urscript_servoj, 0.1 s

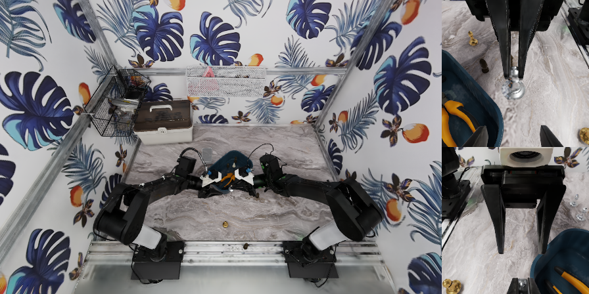R joints 32 88 39 11 -52 -32, 234 -3 142, -1 93 -38, 100 1 0, 9. L joints -23 85 37 -4 56 47, 234 59 121, 0 -90 -45, -100 -1 1, 48. Camera -140 47 875, 63 1 -78, 0 -100 -1
servoj([0.5634, 1.5323, 0.6842, 0.1985, -0.9041, -0.5539]) # right
rq_move(232) # right
servoj([-0.4010, 1.4755, 0.6446, -0.0742, 0.9723, 0.8148]) # left
rq_move(126) # left

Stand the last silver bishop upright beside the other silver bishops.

servoj([0.5618, 1.5322, 0.6833, 0.1989, -0.9059, -0.5574]) # right
rq_move(255) # right
servoj([-0.4025, 1.4642, 0.6482, -0.0855, 0.9721, 0.8158]) # left
